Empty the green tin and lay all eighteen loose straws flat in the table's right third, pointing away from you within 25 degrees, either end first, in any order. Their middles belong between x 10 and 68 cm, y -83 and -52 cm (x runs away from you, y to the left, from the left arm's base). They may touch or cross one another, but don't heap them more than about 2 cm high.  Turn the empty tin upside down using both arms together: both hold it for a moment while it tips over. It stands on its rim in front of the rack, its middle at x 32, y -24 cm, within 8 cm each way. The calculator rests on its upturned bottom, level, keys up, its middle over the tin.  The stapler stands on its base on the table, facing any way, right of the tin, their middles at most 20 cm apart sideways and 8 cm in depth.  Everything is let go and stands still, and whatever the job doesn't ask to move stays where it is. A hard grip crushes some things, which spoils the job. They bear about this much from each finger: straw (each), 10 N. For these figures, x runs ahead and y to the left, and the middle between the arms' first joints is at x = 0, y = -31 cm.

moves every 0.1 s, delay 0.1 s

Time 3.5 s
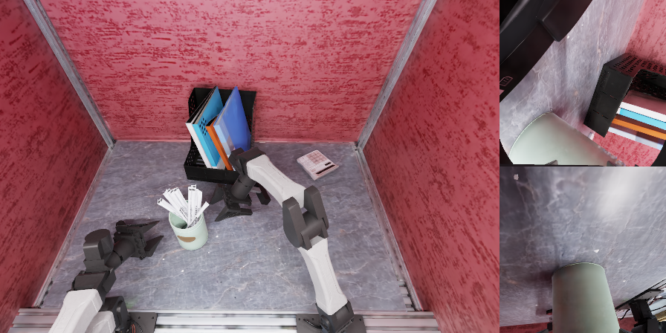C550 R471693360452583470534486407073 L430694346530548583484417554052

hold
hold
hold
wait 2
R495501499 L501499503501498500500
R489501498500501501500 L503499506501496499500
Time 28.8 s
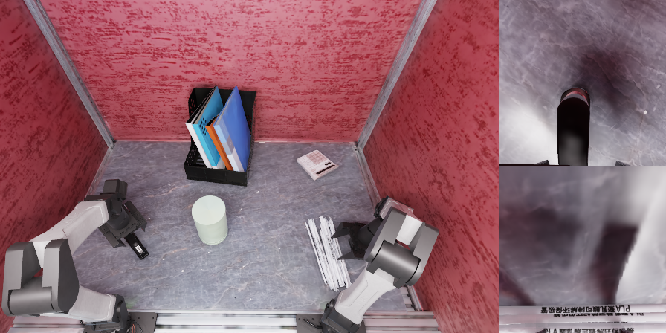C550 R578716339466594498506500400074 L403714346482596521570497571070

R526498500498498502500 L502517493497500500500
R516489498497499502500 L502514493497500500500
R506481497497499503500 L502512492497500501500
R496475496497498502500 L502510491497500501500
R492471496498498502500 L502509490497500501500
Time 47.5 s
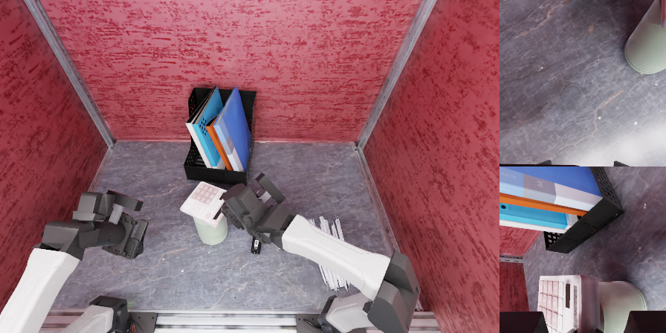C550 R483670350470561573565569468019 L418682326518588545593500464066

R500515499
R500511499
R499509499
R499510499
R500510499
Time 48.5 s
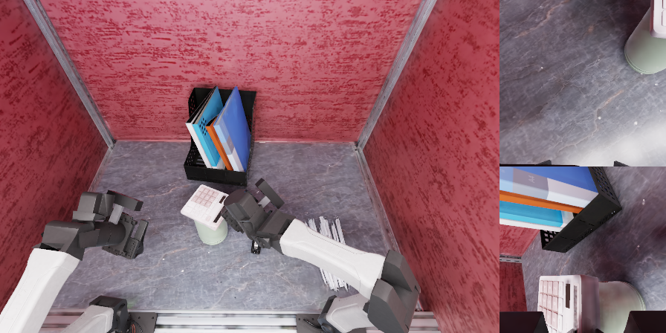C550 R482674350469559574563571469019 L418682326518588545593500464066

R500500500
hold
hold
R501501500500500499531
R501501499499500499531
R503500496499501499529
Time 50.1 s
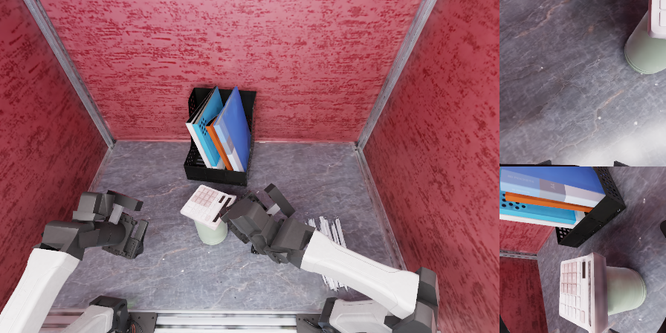C550 R486659337466555576559576472051 L418682326518588545593500464066

R510511493497500493500
R509515496497500492500
R508515496497500493500
R507515496497500493500
R507514496497500493500
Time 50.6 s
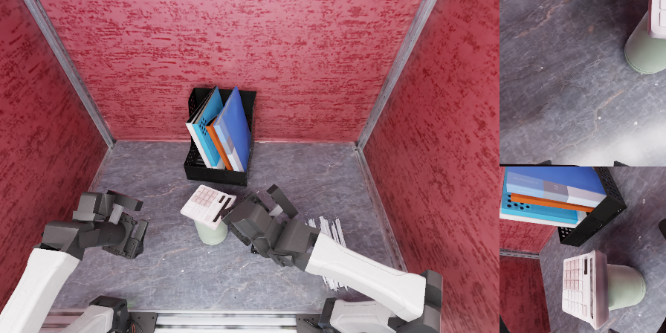C550 R487658336467555576559575471051 L418682326518588545593500464066

R506513497497500494500
R504510498498500496500
R502507499499500497500
R500505500
R499504500
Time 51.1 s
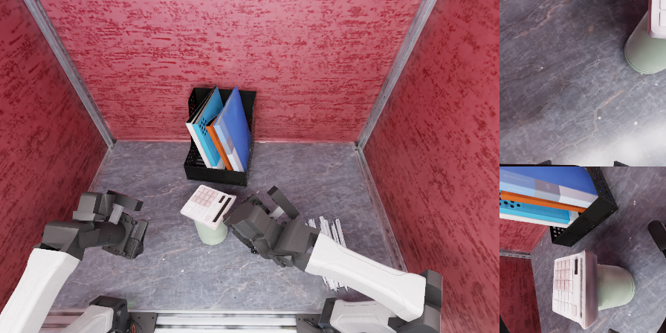C550 R489660335469558575562572470051 L418682326518588545593500464066

R499503501
R499503501
R499502501
hold
hold
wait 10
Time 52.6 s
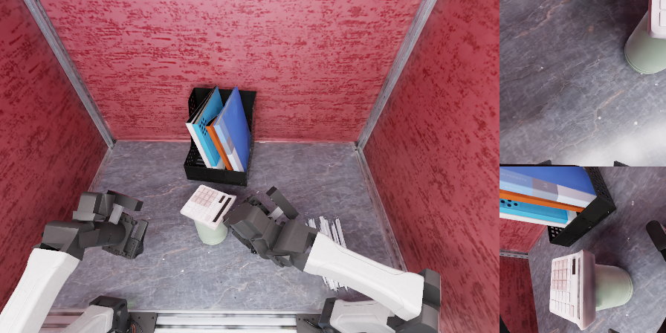C550 R488661335470559575563571470051 L418682326518588545593500464066

hold
hold
hold
hold
hold
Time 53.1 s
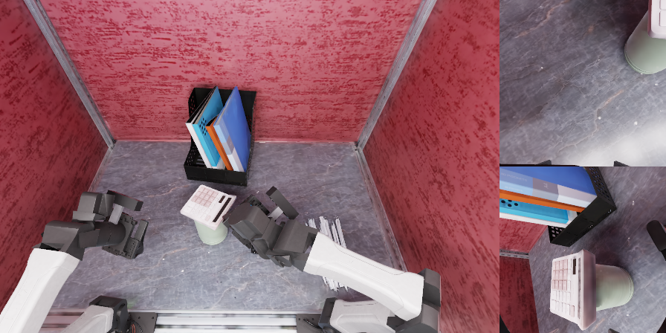C550 R488661335470559575563571470051 L418682326518588545593500464066

done
